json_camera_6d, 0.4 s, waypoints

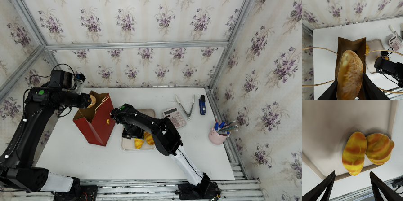R -87 221 872, 20 66 72, 96 0 -26, 77. L -318 2 724, 14 7 99, 98 13 -15, 37. Camera 862, 0 -66 -75
{"right": {"position": [-0.087, 0.221, 0.872], "rotation": [0.177, -0.749, 0.638, 0.964, 0.003, -0.264], "gripper": 0.077}, "left": {"position": [-0.318, 0.002, 0.724], "rotation": [0.135, -0.989, 0.056, 0.981, 0.126, -0.145], "gripper": 0.037}}

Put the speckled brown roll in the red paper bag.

{"right": {"position": [-0.080, 0.248, 0.900], "rotation": [0.186, -0.736, 0.651, 0.960, -0.004, -0.279], "gripper": 0.078}, "left": {"position": [-0.316, 0.054, 0.792], "rotation": [0.170, -0.875, 0.454, 0.984, 0.127, -0.124], "gripper": 0.020}}
